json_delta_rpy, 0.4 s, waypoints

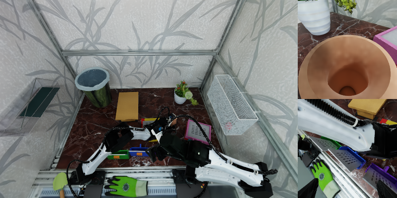R 110 -87 229, 38 61 -70, 59 -74 -32, 91. L 353 -240 49, 59 -71 -38, -77 -64 0, 64. Camera -116 -58 893, 64 -1 -77, -1 -100 0

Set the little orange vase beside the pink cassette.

{"right": {"position": {"x": 0.0, "y": -0.1, "z": 0.0}}, "left": {"position": {"x": 7.9, "y": -14.2, "z": 24.9}, "rotation": {"roll": -5.5, "pitch": -4.6, "yaw": 0.1}, "grip": 0.55}}
